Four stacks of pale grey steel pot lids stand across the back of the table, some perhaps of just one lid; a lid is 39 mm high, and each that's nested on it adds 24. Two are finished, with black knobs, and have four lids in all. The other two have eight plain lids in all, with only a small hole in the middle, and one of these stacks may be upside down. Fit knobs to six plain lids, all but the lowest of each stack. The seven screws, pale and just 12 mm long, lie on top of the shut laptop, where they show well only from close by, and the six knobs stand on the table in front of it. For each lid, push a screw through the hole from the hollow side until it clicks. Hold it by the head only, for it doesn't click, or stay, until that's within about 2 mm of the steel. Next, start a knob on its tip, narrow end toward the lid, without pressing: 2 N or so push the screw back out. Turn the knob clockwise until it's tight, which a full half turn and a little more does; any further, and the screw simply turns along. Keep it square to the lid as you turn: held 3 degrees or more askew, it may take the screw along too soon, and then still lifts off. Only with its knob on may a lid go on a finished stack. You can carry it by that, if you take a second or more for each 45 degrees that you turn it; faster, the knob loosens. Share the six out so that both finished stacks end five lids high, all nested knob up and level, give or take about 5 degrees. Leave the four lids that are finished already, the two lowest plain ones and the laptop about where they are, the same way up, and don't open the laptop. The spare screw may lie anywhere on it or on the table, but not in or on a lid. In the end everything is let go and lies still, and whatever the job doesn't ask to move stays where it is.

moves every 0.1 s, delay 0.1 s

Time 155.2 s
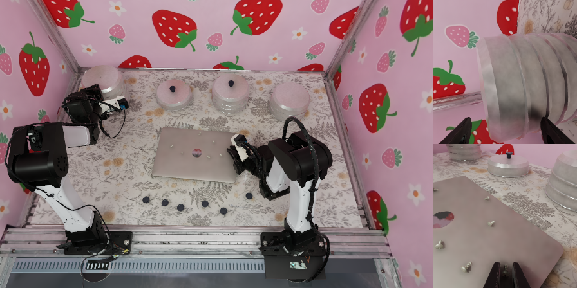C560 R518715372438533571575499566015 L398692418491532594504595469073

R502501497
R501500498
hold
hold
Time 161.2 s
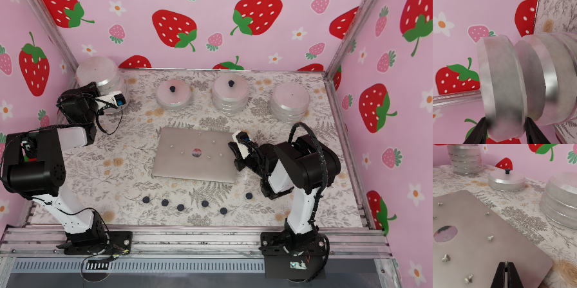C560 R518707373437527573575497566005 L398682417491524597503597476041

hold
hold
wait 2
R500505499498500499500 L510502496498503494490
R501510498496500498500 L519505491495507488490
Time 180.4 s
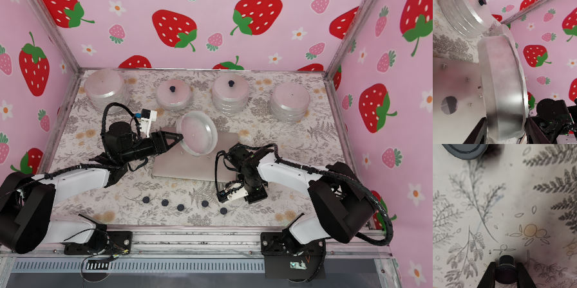C560 R534719326502600497469503595023 L476680363586525545541414469041

L503506501535503524490
L505507499540505528490
L504508498543505530490
L503509498544506532490
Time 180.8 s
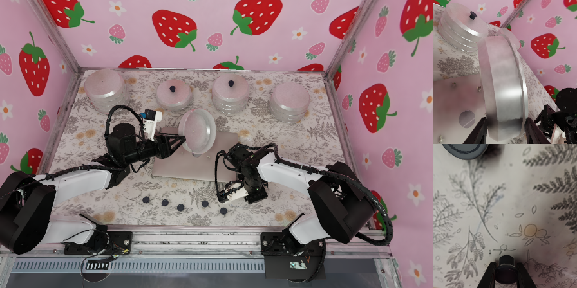C560 R534719326502600497469503595023 L478681363583526549554439442041

L502510497544506533490
L501512497543506534490
L501512496543506534490
R501498500 L501512496543507534490
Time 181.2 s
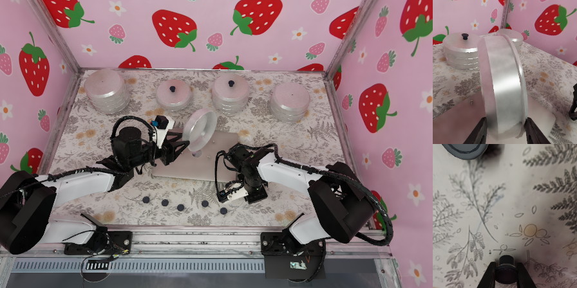C560 R534719326502600497469503595023 L481682362580527553558486420041

R501497500501500501500 L501512496542507535490
R501488499503499503500 L501512497542507535490
R501479499506499505500 L501513497541507536490
R499461499507494507500 L500514497540507536490
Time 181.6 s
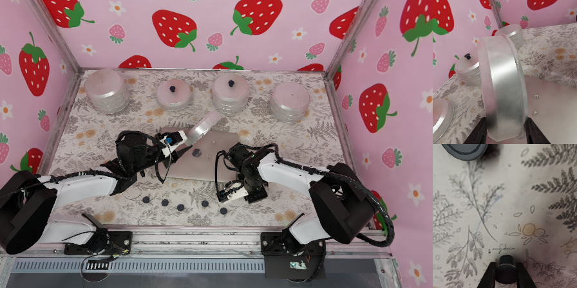C560 R533718326500600499469501595023 L483683360577528557546537419041

R499449499507490507500 L500517497539507537490
R493436506505481505500 L500518497538507538490
R488429511504473503500 L500520496538507538490
R478431522503468501500 L500519496537507538490
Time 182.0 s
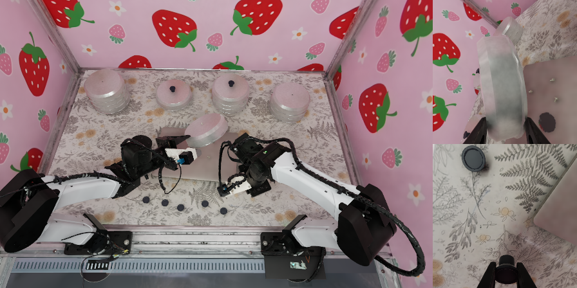C560 R530700330491599511460487591023 L485684359575528561519578440041

R473438530503465500500 L500518496537507539490
R466453538503464498500 L500517496535507538490
R462461544504465497500 L500517496534508537490
R457472550506468498500 L500519494526508530490
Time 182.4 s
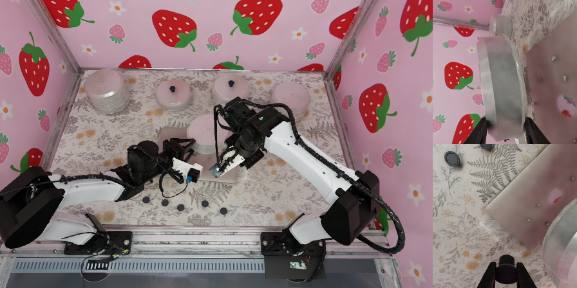C560 R518678345485598515434479572023 L488686358571529563484595474041

R454480555508472500500 L500520492519508524490
R463497544507479501500 L498517492510505516490
R472510533506485501500 L497515494505502510490
R486519516503491500500 L496514495501500506490
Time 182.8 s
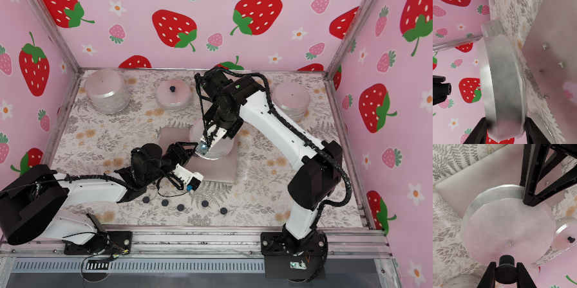C560 R504673363481596520418474551023 L489688357571531563463593496041

R490519510502494501500 L496514495499499504490
R497517502500497500500 L496514495498498503490
R502517496497498498500 L496514496497498502490
R502512495497499498500 L496513497497498502490
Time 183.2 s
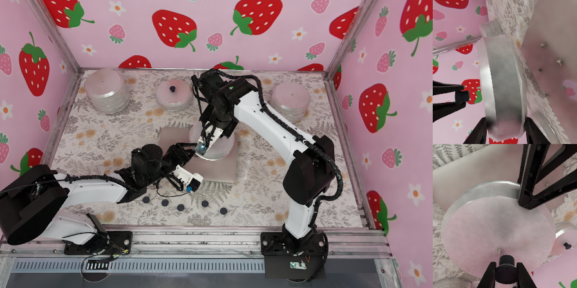C560 R502678366481596520415473546023 L489689356571531563461592499041

R501508497 L497508499
R501508497 L498503499
R501508497
R501507497
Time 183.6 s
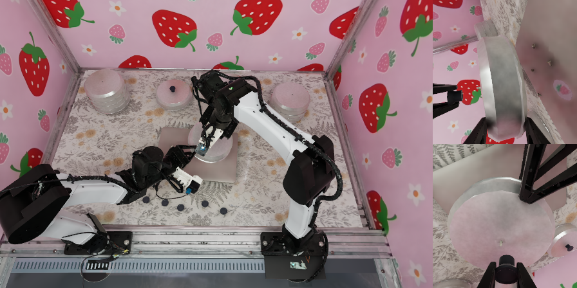C560 R502678366481596520415474546023 L488692356569534564459591497041

R501508497
R501507497
R500505498
R500502499
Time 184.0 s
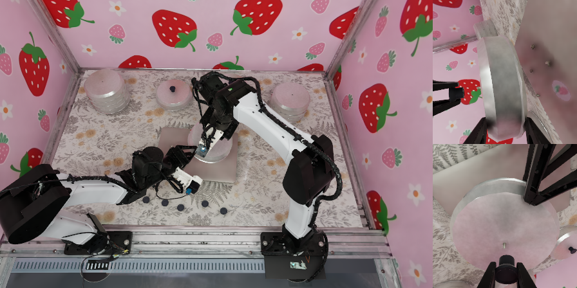C560 R503680365482597518415476546023 L488692355569534564459591496041

hold
hold
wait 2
R500501501499500501500
R500504502
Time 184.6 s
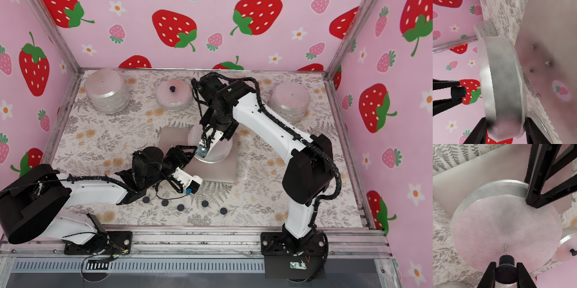C560 R502680365482597517415476546023 L488692355569534564459591496041

R500507504498499500500
R501511506497500499500
R501510506
R501506505
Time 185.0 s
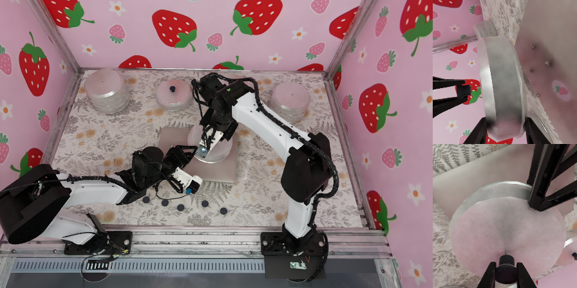C560 R502683365482597515414478546023 L488692355569534564459591496041

R500501504
R499501503
R500502503
R500503503
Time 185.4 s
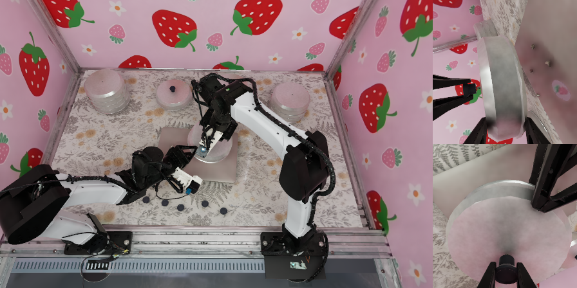C560 R502684366482597514414478546023 L488692355569534564459591496041

R501502502
R501502502
R501502502
R501502501
R501502501
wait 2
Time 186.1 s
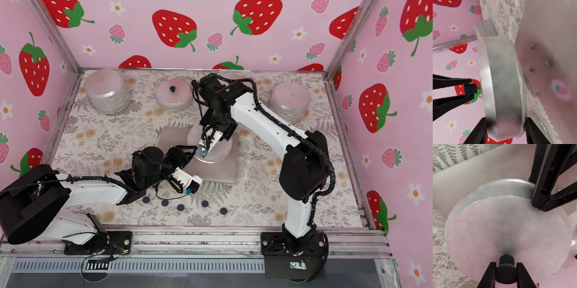C560 R502684366482597515414477546023 L487692356569534564459591495041

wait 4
R500501500
R500502500498501500500
R500503500498503500500
R500502500496512502500
R500500500494521503500
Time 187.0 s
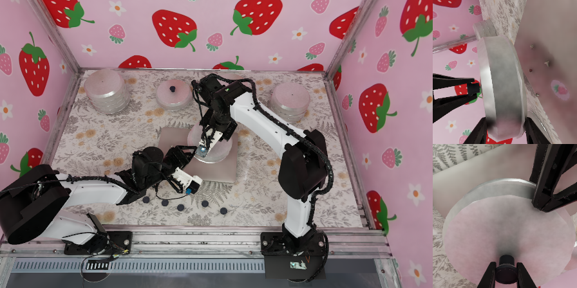C560 R502686366482597513415478547023 L487692355569534564459591495041

R500500500492531505500
R500500500491537505500
R500499500489548507500 L501498501
R500499500487557508500 L501498501
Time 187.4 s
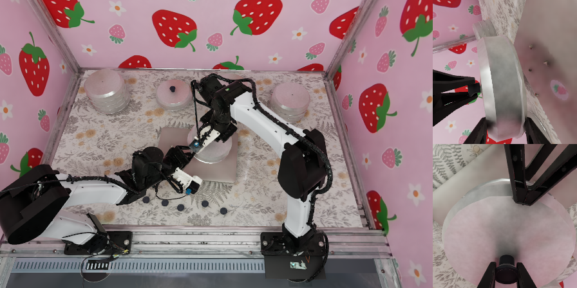C560 R502686366481597512432478570023 L487692355569535564459591495041

R500498500485566509500 L501499501
R500498499483572510500
R500499499482575511500
R500499499482577511500
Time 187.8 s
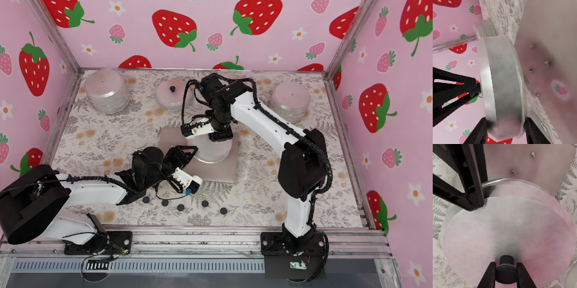C560 R502686366480597511485486598023 L487692355569534564459591495041

R500499500482578511500
R500498500483578511500
R500497500483579511500 L501498501
R500496501483579511500 L501497501
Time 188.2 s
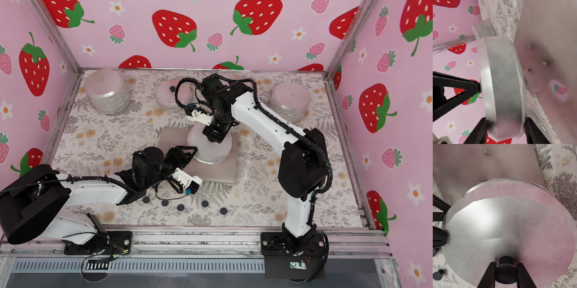C560 R502687366478597510555504583023 L487693355568535564458591495041

R500494501484579511500 L501496501
R500493502485579511500 L502495501
R501492502485579511500 L502494501502500498490
R501491502485579511500 L502494502502500498490
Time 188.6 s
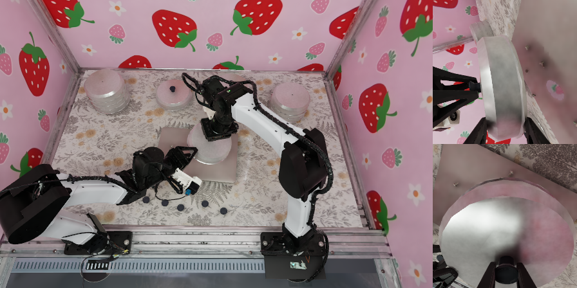C560 R502688366477597510595521522023 L487693355568536564457590494041

R501491502486579511500 L502494502502500498490
R501491502486579511500 L502494501
R501492502485579510500 L501495501
R502492502485579510500 L501495501
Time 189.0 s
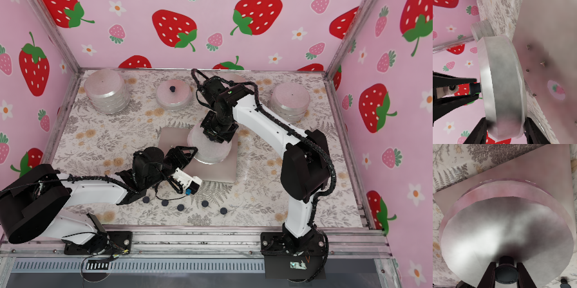C560 R502688366476596512581527449023 L487693355568536564458590495041

R502493502488569508500 L501496501
R503493502490558506500 L501496501
R503493502495539503500 L501496501
R504492501499524501500 L501497500
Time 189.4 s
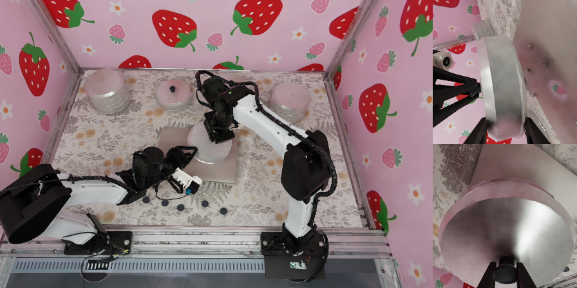C560 R502687367476596513532521408023 L487693355568535564458591495041

R504490501501513499500 L501497500
R504489501503507498500 L501497500
R504489501503504498500 L501498500
R503489501504503498500 L501498500
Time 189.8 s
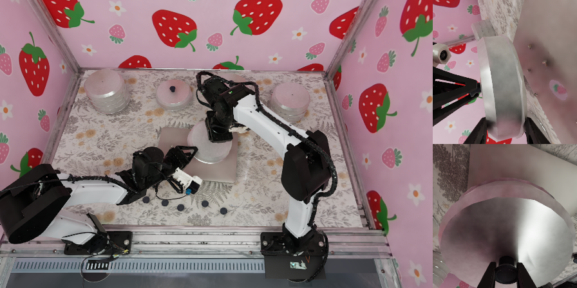C560 R502687367476596513519518403023 L487693355568535564458591495041

R503490501504502498500 L501498500
R503490501504502498500 L501498500
R503490501504501498500
R503491501504501498500
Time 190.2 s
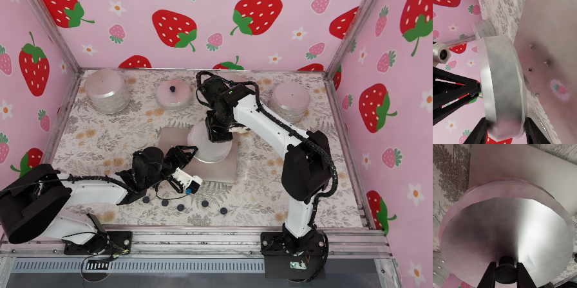C560 R502686367476596514518519403023 L487692356569534564459591496041

R503494501503501498500
R502496501 L499503499
R502498500 L499504499
L499505499
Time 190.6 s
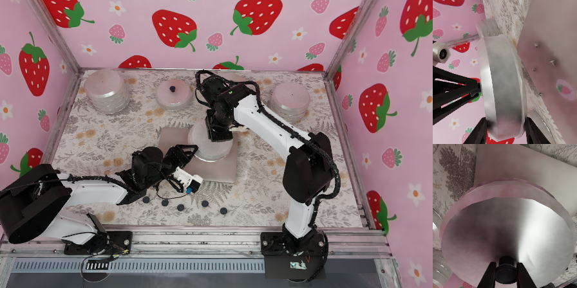C560 R502685367478596517517521404023 L488691356569532565460592497041

L499505499
L499505499
L499505499
L498505499
L498505499
L498505499
L498505500
L498505500
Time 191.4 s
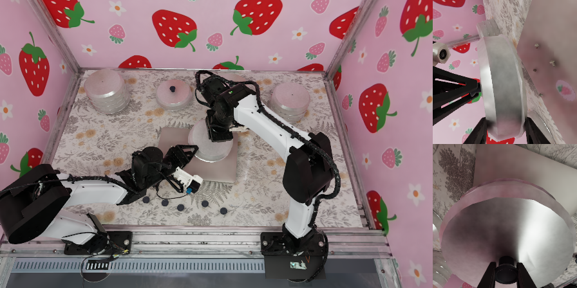C560 R502685367478596517517521404023 L488691356570532564460592497041

L498505500
L498504500
L498504500
L499504499
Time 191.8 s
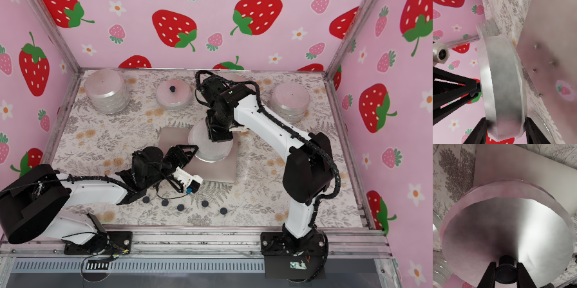C560 R502685367478596517517521404023 L488691356570532564460592497041

L499504499
L499504499
L499504500
L499504500
R500498500 L499504500
R500498500 L499504500
R500497500 L499504500
R500497500 L499504500
R500497500 L499503500
R500497500 L499504499
R500497500 L499503499
R500497501 L499503499
R499497501 L499503499
R499497501 L499503499
R499497501 L499503499
R499497501 L499503500
R499497501 L499503500
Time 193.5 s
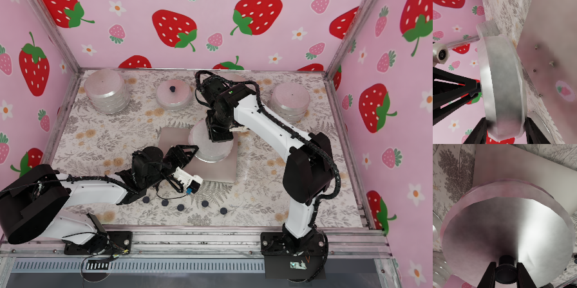C560 R503684366479596517517521404023 L488691355570532564460592497041

R499498501 L499504500
R499498501 L499504499
R499498501 L499504499
R499499500 L499504499
R499499500 L499504499
L499504499
L499504499
L499504500
L498504500
L498504500
L499504499
L499504499
L499504499
L499504500
L499504499
R499500500500500501518 L499504499
R499500500500500501518 L499504499
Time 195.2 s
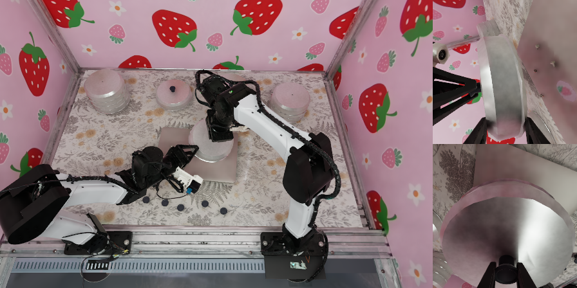C560 R503684366479596517517521404025 L488691355570533564460592497041

R499500500499500501512
R498506500 L504486503504501495490
R498510500497499499500 L508475505507501492490
R498510500497499499500 L508474505507501492490
